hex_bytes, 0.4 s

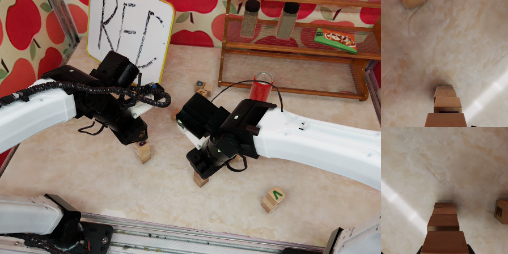R 30 575 300, -20 95 26, 77 -1 63, 30. L -132 561 375, 27 93 23, 63 1 -78, 30. Camera 695, 0 82 57, 100 0 0

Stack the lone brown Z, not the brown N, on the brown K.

7F580A80D8037F7802CF57F98038007F680D7FCCF8
